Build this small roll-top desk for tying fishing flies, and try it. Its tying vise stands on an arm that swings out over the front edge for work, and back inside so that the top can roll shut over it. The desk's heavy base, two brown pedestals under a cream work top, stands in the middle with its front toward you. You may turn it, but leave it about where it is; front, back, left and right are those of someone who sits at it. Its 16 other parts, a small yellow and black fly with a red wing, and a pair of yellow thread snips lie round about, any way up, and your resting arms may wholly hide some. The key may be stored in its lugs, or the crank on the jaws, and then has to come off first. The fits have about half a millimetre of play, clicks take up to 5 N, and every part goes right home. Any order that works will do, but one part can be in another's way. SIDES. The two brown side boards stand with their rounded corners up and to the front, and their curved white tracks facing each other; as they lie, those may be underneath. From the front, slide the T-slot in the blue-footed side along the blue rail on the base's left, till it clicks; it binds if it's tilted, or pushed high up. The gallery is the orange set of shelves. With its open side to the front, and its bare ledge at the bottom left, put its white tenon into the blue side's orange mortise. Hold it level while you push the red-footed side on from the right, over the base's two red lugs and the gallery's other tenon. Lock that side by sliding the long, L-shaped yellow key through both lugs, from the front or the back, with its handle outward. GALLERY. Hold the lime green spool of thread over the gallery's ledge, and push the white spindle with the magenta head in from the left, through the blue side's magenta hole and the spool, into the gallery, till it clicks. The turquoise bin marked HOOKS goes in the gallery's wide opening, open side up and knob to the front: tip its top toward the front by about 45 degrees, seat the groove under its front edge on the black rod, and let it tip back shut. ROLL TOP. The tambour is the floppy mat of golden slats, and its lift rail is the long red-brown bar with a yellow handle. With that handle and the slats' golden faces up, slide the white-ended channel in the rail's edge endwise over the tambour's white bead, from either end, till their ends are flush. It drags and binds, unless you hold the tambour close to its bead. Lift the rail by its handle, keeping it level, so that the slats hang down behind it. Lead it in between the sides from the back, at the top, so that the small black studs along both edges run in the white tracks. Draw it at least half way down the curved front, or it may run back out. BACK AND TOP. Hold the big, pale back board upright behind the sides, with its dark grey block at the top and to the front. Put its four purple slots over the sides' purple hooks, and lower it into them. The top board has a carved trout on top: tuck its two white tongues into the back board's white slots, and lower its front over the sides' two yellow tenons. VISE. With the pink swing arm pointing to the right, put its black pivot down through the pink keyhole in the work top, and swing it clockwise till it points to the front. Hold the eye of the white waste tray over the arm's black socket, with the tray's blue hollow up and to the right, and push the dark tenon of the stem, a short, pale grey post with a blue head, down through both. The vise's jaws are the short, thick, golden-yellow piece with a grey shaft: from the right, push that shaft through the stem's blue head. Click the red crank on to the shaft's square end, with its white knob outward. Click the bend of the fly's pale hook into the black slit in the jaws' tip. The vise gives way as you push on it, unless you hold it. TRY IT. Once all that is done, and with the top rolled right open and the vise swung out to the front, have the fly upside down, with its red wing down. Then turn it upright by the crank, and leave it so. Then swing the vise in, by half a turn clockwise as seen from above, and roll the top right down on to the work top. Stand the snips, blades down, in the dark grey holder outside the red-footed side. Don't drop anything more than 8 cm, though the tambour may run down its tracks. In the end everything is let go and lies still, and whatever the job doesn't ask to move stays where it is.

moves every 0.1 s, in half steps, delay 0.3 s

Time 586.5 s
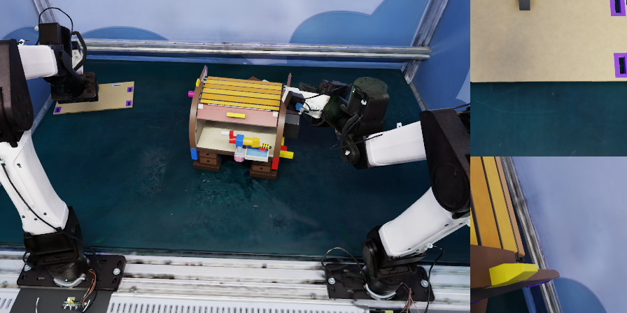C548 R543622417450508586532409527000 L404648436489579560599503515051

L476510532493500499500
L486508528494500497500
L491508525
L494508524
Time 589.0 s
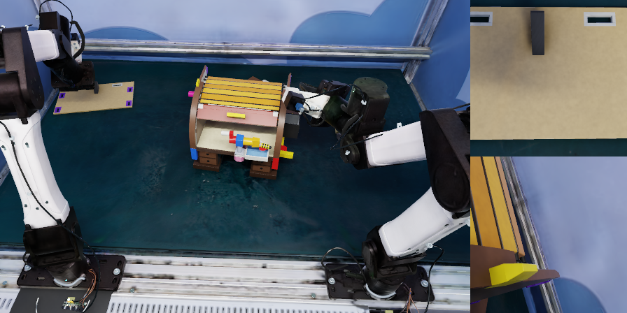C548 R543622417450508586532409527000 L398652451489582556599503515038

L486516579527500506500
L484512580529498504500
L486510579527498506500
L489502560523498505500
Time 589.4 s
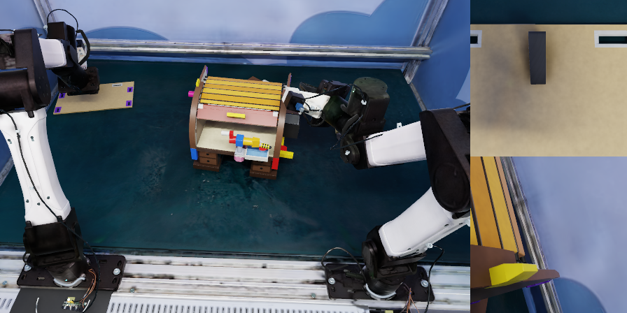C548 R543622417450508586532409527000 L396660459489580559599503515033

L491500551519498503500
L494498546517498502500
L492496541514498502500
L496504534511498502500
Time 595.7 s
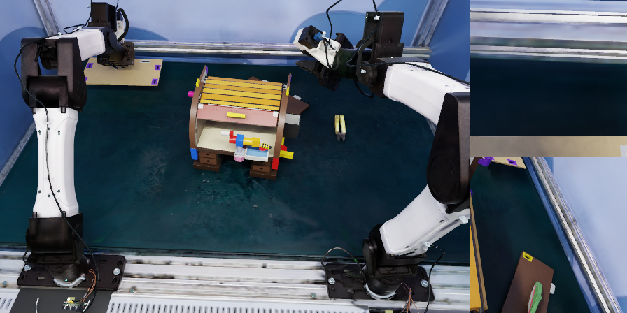C548 R541608423432534566539441571023 L418651490493565575600507502012

R494484489460490518500 L567394533541510508490
R495488490468492514500 L550396531537508507490
R493490483467492516500 L558390523538508505490
R495490479463490517500 L560378517541508505490
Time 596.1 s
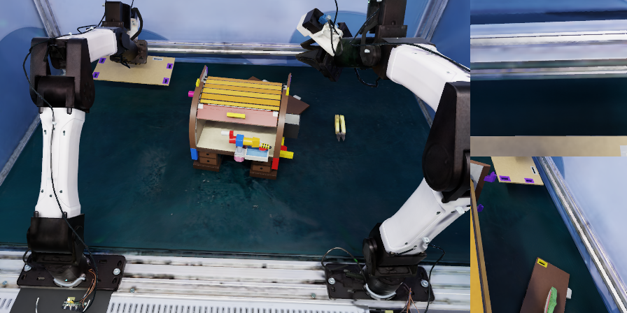C548 R541604424428537559540452578023 L428649492496562579599510497012

R495480482460490520500 L569366514546510506490
R496482483468492517500 L553368516543508504490
R495484476465492517500 L559364515544508502490
R494482473463492517500 L559364510544508502490
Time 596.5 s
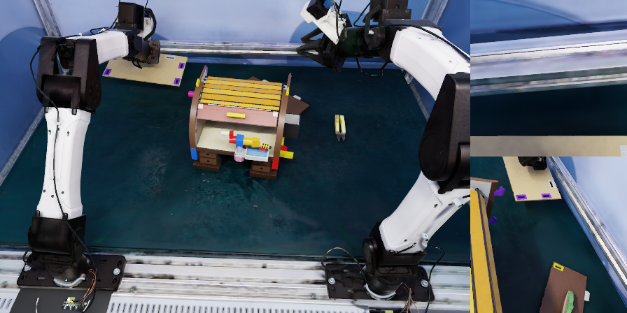C548 R540600424424540552541466585023 L439647492500557582599513491012

R496474475460492520500 L568364502545508503490
R497482476465492517500 L550374505543506501490
R496484472464492519500 L558370501544508499490
R496482469461492519500 L559366497545508498490
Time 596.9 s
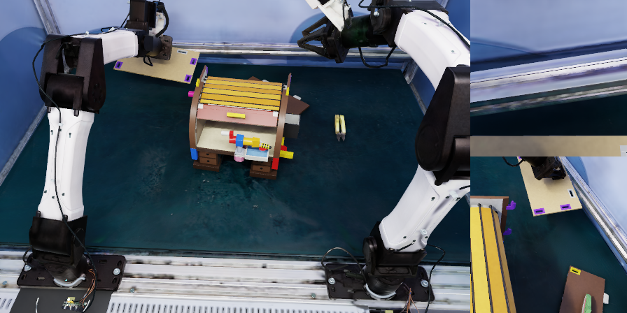C548 R540596423421541547541477588023 L449641491504551586598515487012

R497472468459492522500 L566360492545508498490
R497478470467494519500 L551366497542506498490
R497478468466494520500 L555362493544508496490
R495476466461492522500 L557364487545508495490
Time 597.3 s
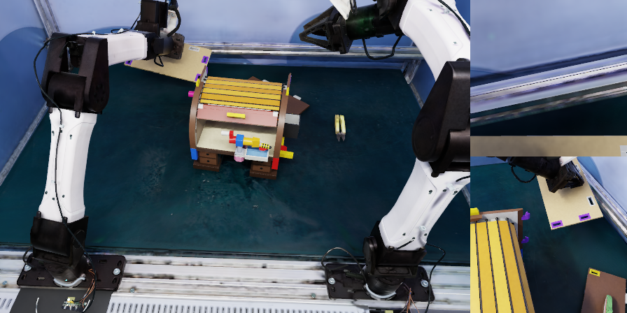C548 R540591421418541539540493591023 L460636488509545589597518482012

R497466468460492523500 L564364480545508495490
R497474470466494520500 L549372488541506494490
R495478466463494520500 L554366482542506492490
R495476466461494522500 L553362478543506491490
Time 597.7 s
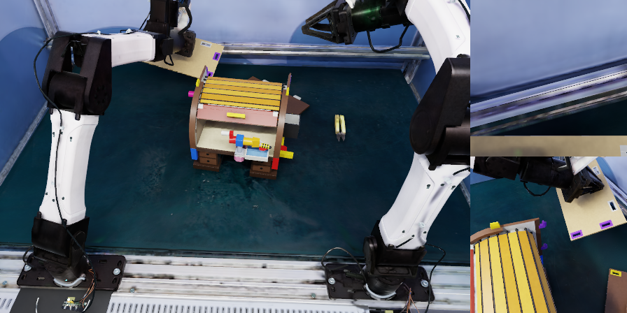C548 R540587419415540535539505592023 L468630486513539591596519478012

R496466469459494525500 L559360467545506489490
R496476472466496520500 L544368478542506489490
R494480473466496520500 L550364472543506488490
R493480475466496520500 L548364468543506488490
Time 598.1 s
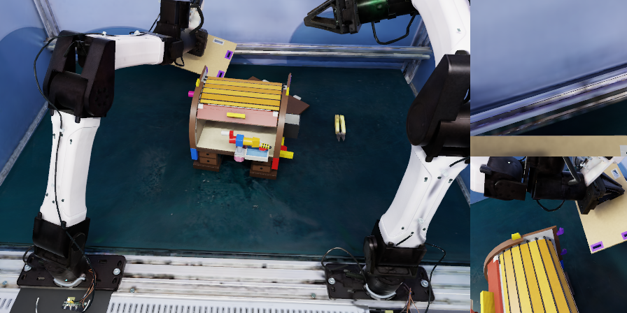C548 R540582417412538529538518591023 L478625482518533593594521474012

R495474479466496523500 L554362458543508488490
R496480483471496520500 L541368470540506488490
R494484486471496520500 L543364464543506485490
R491484489471496520500 L542364457542506484490
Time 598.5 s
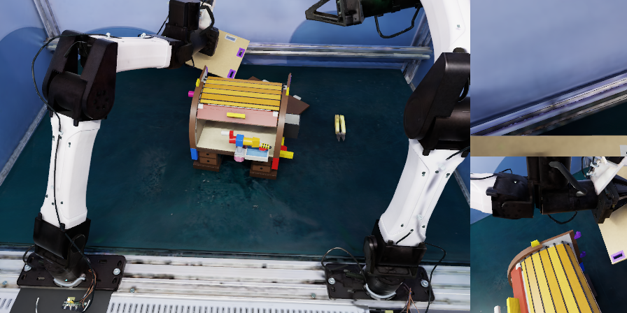C548 R540578415410536525536530588023 L487620477524526594593522471012

R488482492468496520500 L545364447543506482490
R491484492474496517500 L535370459539504484490
R489490498478494515500 L537364453540506482490
R485496502479494514500 L531364447542506481490
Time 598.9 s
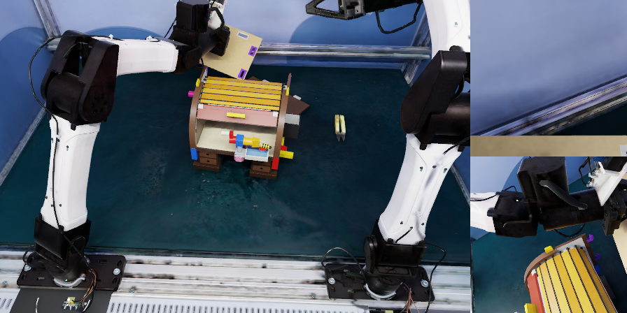C548 R540576415408532521534542584023 L497614470530518594592523467012

R483498509481494515500 L535364437540506480490
R486500506482496514500 L526372451537504480490
R486496498486496512500 L527370443539506478490
R487492494491494510500 L522372437539504478490
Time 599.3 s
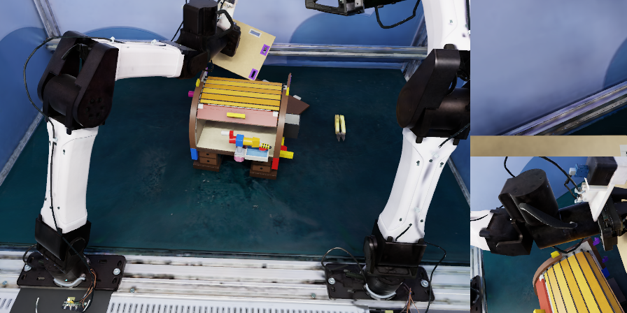C548 R539575417407531520533547582023 L503609464534512593590523464012

R488492492493494510500 L523372424537506477490
R490494491495494509500 L517376440536504478490
R490496491495494509500 L514374434536506476490
R491498492493496507500 L521380420533510476490
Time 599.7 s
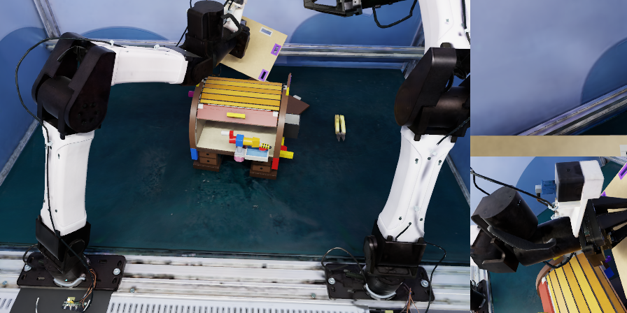C548 R539575419407530519533551580023 L510603456538504592589523462012

R494500495495496506500 L522384407533510476490
R497504497494498503500 L515394427529508477490
R499504499 L505396432529506477490
R500506500 L491398438526502477490
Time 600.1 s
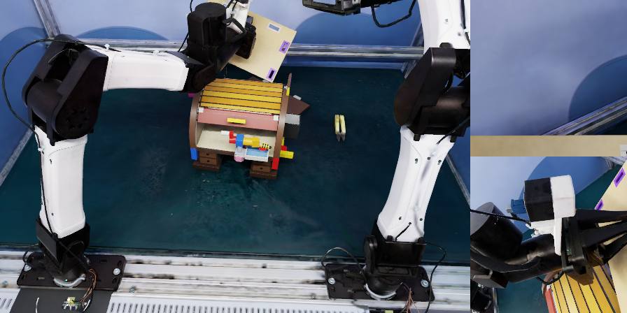C548 R538574418405527517530552580023 L514596447542496591589522460012

R501504501 L486402438526500477490
R501504501 L486398441526500477490
L489402452526500477490
L485410460524498479490
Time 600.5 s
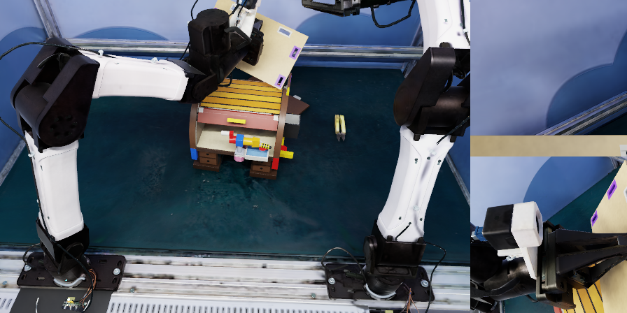C548 R538574417405526516528554579023 L518593437546492588587521456012

L480418466522498479490
L480422466520498481490
L481418464520498481490
L483416465520498481490
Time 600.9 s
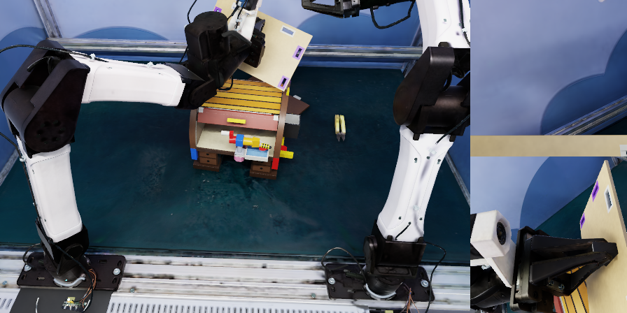C548 R538575418405527516528555578023 L518590431547488587587521456012

L483418465520498481490
L481420467520498481490
L482424473519498482490
L482424481519498482490
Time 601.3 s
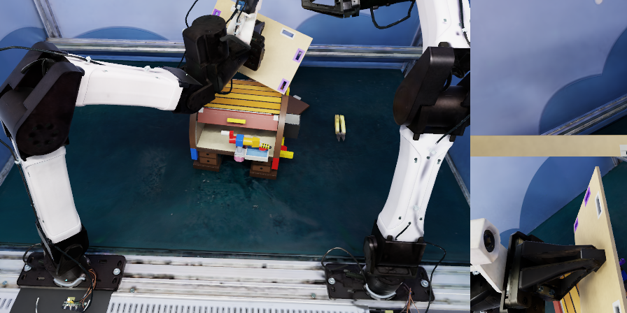C548 R538575418405527516528555579023 L518590428547488587587521456012

L482424484519498482490
L482426484519498482490
L484426485519498482490
L484426485516498482490
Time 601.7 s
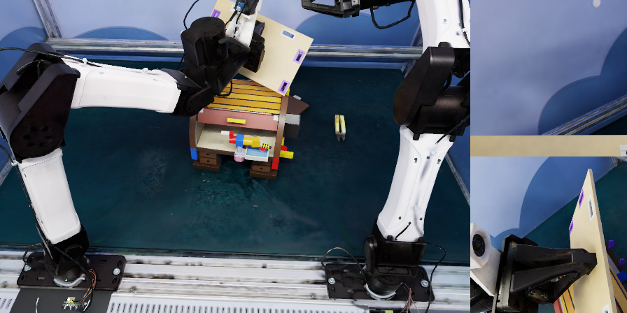C548 R538575418405527516528555579023 L518589426547487587587521456012

L485432487516500482490
L488446489513500485490
L494466495509500490490
L501488499
hold
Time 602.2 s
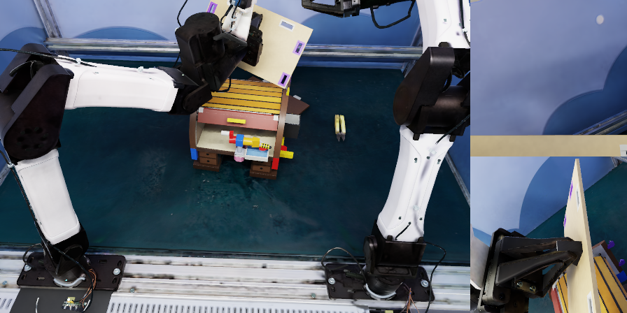C548 R538575417405527516528554579023 L516583424546480587588519457012

L504504501
L503506503
L503506503
L503506503
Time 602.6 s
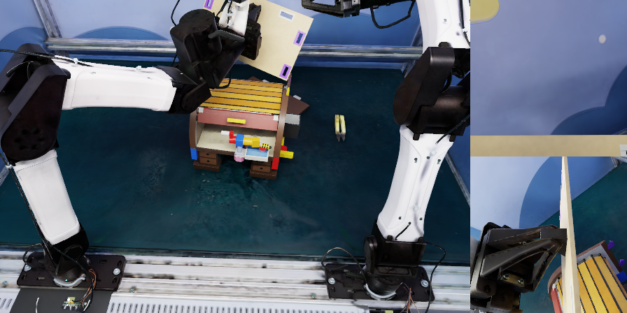C548 R538575417405527516528554579023 L516579424545475586589517458012

L503506503
L503506503
L503504503
L503506503
L503504503
R494510513 L503504503
R486518528503500497500 L503504503
R469524528 L503504503
R453530528 L501504501
R463526520 L501506501
R467504513 L501506501
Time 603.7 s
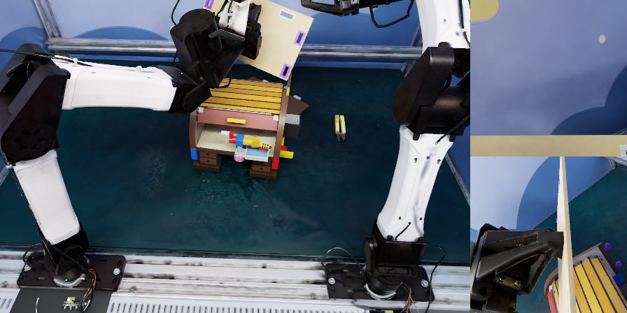C548 R536575419405527516529552581023 L516579424545475586589517458012

R472488507508504500500 L501506501
R477488501507502501500 L501504501
R473492500507500501500 L501504501
R476496503
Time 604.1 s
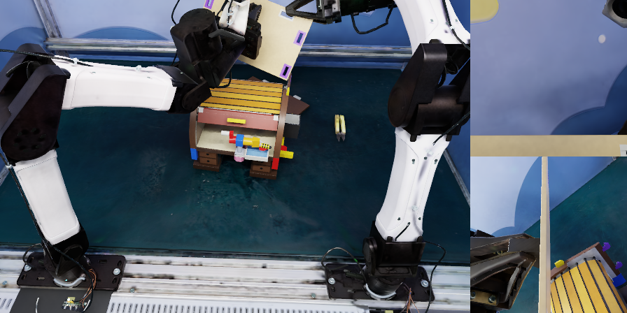C548 R531581422405529515529555578023 L516579424545475586589517458012

R477498501
R484494499
R486490498
R484490497
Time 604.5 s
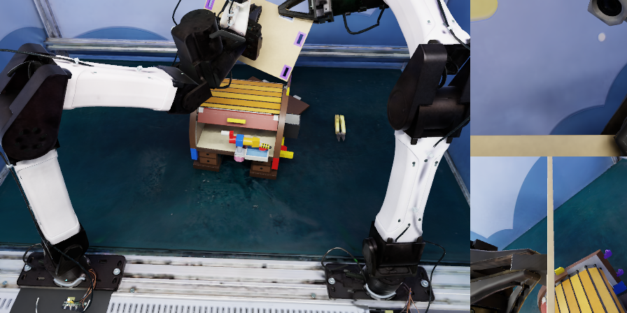C548 R527581423405528515528554579023 L516579424545476586589517458012

R480492495
R480494495
R483494495
R484494491
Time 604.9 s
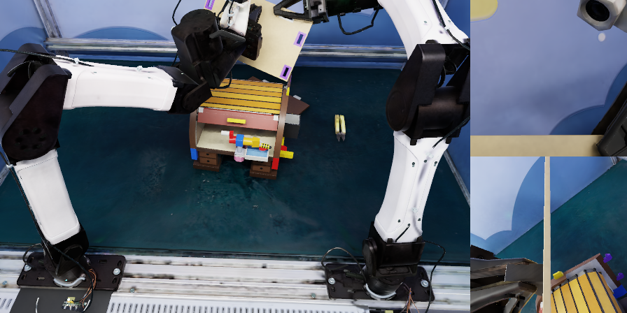C548 R525582424405528515529554579023 L516579424545476586589517458012

R485492489 L503498497
R484492488 L506498497
R485492487 L504498498
R485492487 L503498497
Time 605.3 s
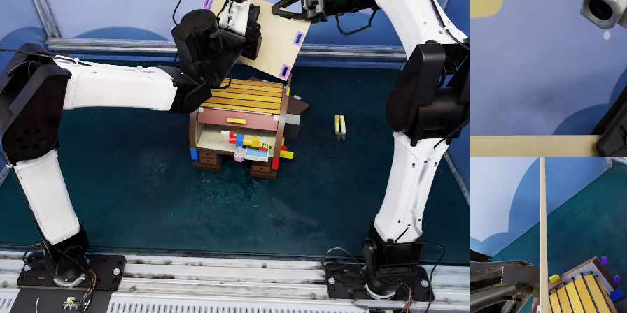C548 R525582425406529517530553579023 L515580424543476587590517460012

R485492487 L506498497
R487494488 L504498496
R488496489 L506500497
R488498489 L506500497
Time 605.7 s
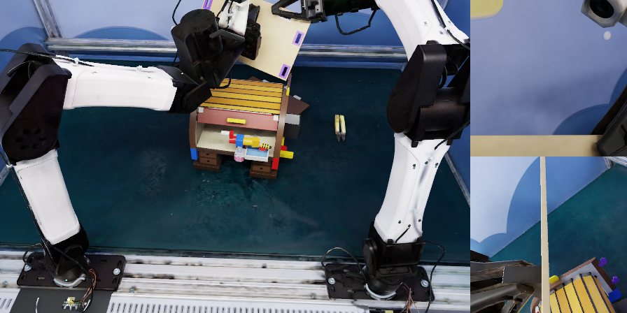C548 R525582425406529518531552580024 L515580424543476587590517460012

R489498488496496502500 L506500497
R489498488496496502500 L506500497
R489498488496496502500 L507500495
R489498488496496502500 L507500495
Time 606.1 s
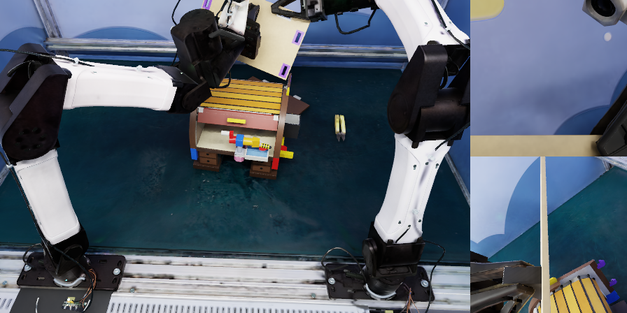C548 R524581425406529519531551580024 L515579425543476587590516460012

R489498488496496502500 L507502495
R489498488494496503500 L507502495
R489498488494496503500 L507502495
R489500488494496503500 L507502495
R489500488496494502476 L507502495
R489500488496494502476 L507502495
R490504491494496500489 L508504494
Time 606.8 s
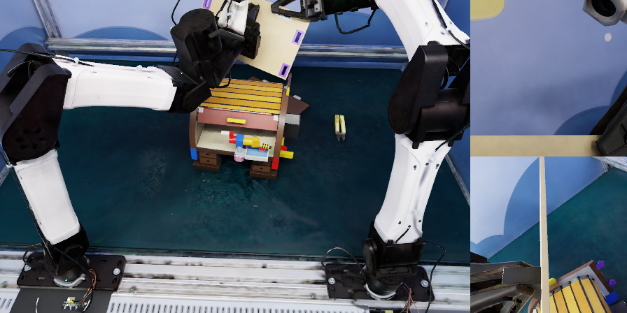C548 R524581425406529519532551580024 L515579425543476587590516460012

R493506496494498500500 L515502489500506503490
R493506496 L515502489500506503490
R493506496 L514502488500506503490
R493506496 L514502488500506503490
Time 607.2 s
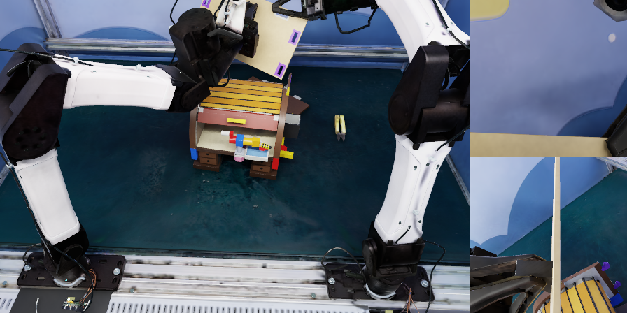C548 R524580424406527518530551580004 L513579426542476587591516461012

R493506496 L514502488500506503490
R493506496 L515504489500506503490
R493506496 L514502488500506503490
R493506496 L514502488500506503490
R493506496 L515502489500506503490
R493506496 L514502488500506503490
R493506496 L514502488500506503490
R493506496 L514502488500506503490
R493508496 L515502489500506503490
R493506496 L515502489500506503490
R493506496 L514502488500506503490
R493506496 L514502488500506503490
R493506496 L515502489500506503521
R493506496 L515502489500506503521
R494506495 L514502488500504503517
R509504505 L507504495
R509504505 L506504497
R509504505 L506504497
R509504505 L506504497
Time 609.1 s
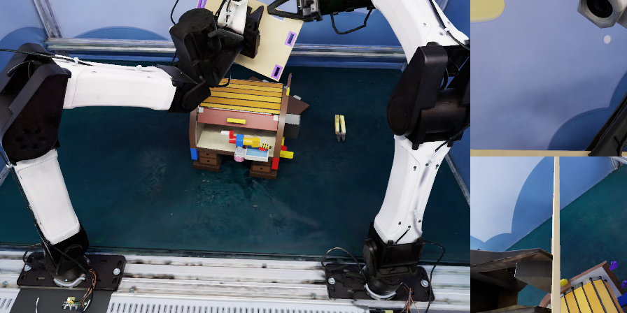C548 R522581423405528516529552580004 L515579425543475587590516459032

R507504504 L506504497
R506502505 L503504497
R505502507
R505500507
R505500507
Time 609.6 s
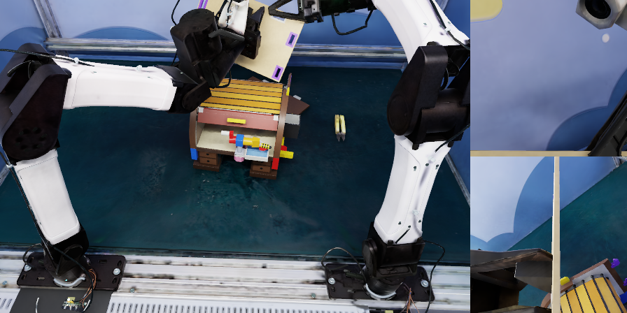C548 R522581423405528515528554579004 L515579424544476586590516459032

R503500506
R503500506
R502500507
R502500507
R502498507
R502500507
R502498507
R503498506 L488506478
R503498506 L475512456
R502500507 L461520433
R502498507 L452520422
R507490504513500498497 L444524428500502506500
R512484492518496498497 L418522453505494507500
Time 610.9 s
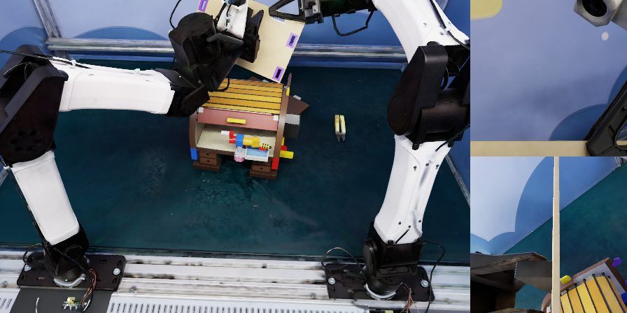C548 R522581422405527515528554579004 L514580421544476587590517459033

R513480485525492499497 L395516476509486505500
R517472481531490498497 L389524497512484511500
R520464475535488500497 L389534513515484516500
R520458469535488500497 L392538524517486520500
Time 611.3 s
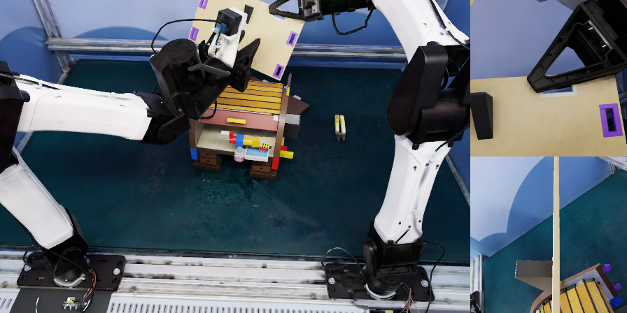C548 R523581424405528517529547583004 L512586405554479582584523450033

R518452462537486501497 L400544531518488525500
R516446455538482502497 L406542536521492524500
R515444451537482504497 L415536537521492522500
R516440447538482502497 L420536538521494524500
